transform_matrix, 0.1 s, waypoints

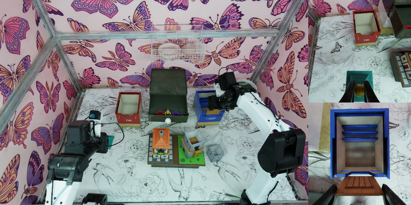R 437 -237 192, 45 3 -89, 4 -100 -1, 69. L 233 281 274, 74 -9 -66, -13 -99 -1, 13. Camera -123 71 906, 64 0 -77, -1 -100 -1
right matrix: 0.894 0.039 0.446 0.437 0.030 -0.999 0.026 -0.237 0.447 -0.010 -0.895 0.192; gripper: 0.069
left matrix: 0.656 -0.133 0.743 0.233 -0.096 -0.991 -0.093 0.281 0.749 -0.010 -0.662 0.274; gripper: 0.013

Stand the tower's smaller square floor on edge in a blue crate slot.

right matrix: 0.902 0.035 0.430 0.457 0.032 -0.999 0.016 -0.237 0.431 -0.001 -0.902 0.222; gripper: 0.058
left matrix: 0.661 -0.127 0.739 0.233 -0.092 -0.992 -0.088 0.281 0.745 -0.009 -0.667 0.274; gripper: 0.006
